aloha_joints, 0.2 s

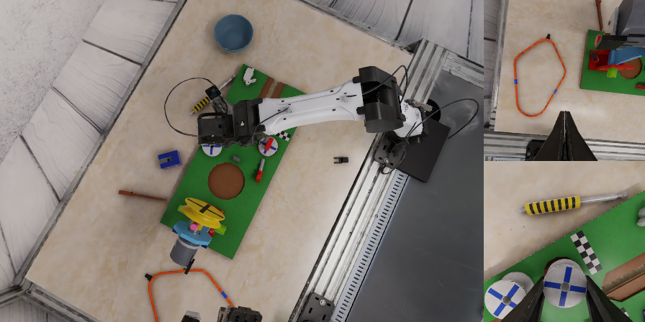R joints 32 132 108 -57 19 59, 440 -97 49, 30 -19 -93, -49 -87 2, 53. L joints -2 62 62 -65 0 -10, 241 300 194, 42 -1 -91, 13 -99 7, 0. Camera 318 72 845, 6 -12 -99, -89 -46 0
[-0.033, 1.086, 1.076, -1.137, -0.003, -0.177, 0.00, 0.559, 2.301, 1.889, -0.996, 0.325, 1.032, 0.57]

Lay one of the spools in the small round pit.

[-0.033, 1.086, 1.076, -1.137, -0.003, -0.177, 0.00, 0.558, 2.305, 1.906, -0.993, 0.309, 1.031, 0.13]
